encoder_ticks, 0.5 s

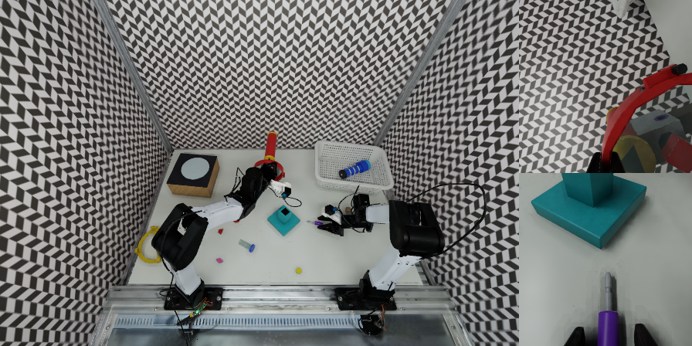R joints -7 102 39 -17 -57 -78, 285 -197 16, 19 81 -55, 97 -23 0, 37. L joints -36 99 58 34 -8 110, 439 12 225, 87 -48 -14, 5 36 -93, 7. Camera -118 68 881, 62 0 -79, 0 -100 0
1971,3207,2493,1857,1402,1156,37,1634,3175,2708,2434,1962,3302,7

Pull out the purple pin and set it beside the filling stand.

1891,3182,2543,1649,1398,1015,39,1632,3169,2702,2434,1959,3302,0
